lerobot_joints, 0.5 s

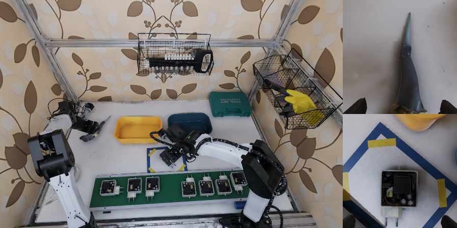R joints 43 103 71 -33 2 3, 310 -19 92, 33 28 -90, 64 -77 -1, 91. L joints 17 129 101 -37 22 36, 524 399 66, 49 -24 -84, -42 -91 1, 79. Camera -107 30 867, 65 -7 -76, -9 -100 2
{"right_j1.pos": 43.4, "right_j2.pos": 102.8, "right_j3.pos": 71.1, "right_j4.pos": -33.1, "right_j5.pos": 1.5, "right_j6.pos": 3.0, "right_grip.pos": 96, "left_j1.pos": 17.3, "left_j2.pos": 128.6, "left_j3.pos": 100.9, "left_j4.pos": -37.2, "left_j5.pos": 22.0, "left_j6.pos": 36.4, "left_grip.pos": 84}

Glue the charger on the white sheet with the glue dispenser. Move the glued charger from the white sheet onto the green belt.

{"right_j1.pos": 43.8, "right_j2.pos": 104.1, "right_j3.pos": 70.2, "right_j4.pos": -30.6, "right_j5.pos": 2.1, "right_j6.pos": 3.4, "right_grip.pos": 95, "left_j1.pos": 16.7, "left_j2.pos": 129.0, "left_j3.pos": 99.5, "left_j4.pos": -32.9, "left_j5.pos": 25.4, "left_j6.pos": 37.8, "left_grip.pos": 82}
